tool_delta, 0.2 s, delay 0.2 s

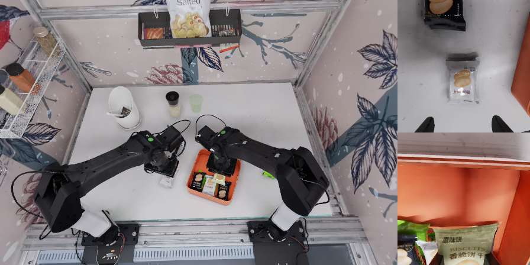R 72 796 301, 3 100 -3, 95 -4 -30, 36. L -144 769 301, 2 100 10, 95 1 -30, 58. Camera 866, -2 85 52, 100 2 0

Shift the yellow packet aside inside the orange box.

R537476512504502502497 L502499491499503500491
